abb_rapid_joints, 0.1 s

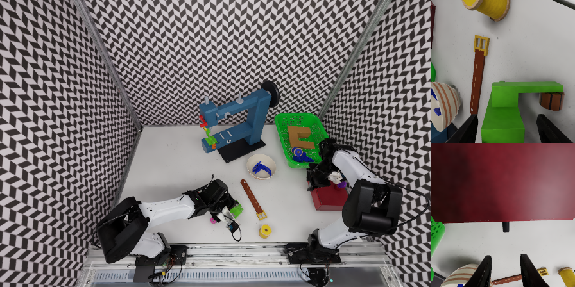R joints -13 90 66 -66 -5 81, 265 -350 104, 1 7 -100, -100 6 0, 36. L joints -53 80 36 -10 15 91, 165 15 70, 13 -61 -78, -48 65 -59, 64. Camera -120 72 884, 63 1 -78, -1 -100 -2
T_ROB_R: MoveAbsJ [-12.6,90.0,65.9,-65.6,-4.6,80.7], vmax, fine, tool0;
T_ROB_R: g_MoveTo 36.1;
T_ROB_L: MoveAbsJ [-53.0,79.9,36.0,-10.2,14.6,91.4], vmax, fine, tool0;
T_ROB_L: g_MoveTo 64.0;

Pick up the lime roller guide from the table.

T_ROB_R: g_MoveTo 36.3;
T_ROB_L: MoveAbsJ [-54.2,82.8,35.7,-5.4,14.1,90.6], vmax, fine, tool0;
T_ROB_L: g_MoveTo 62.9;
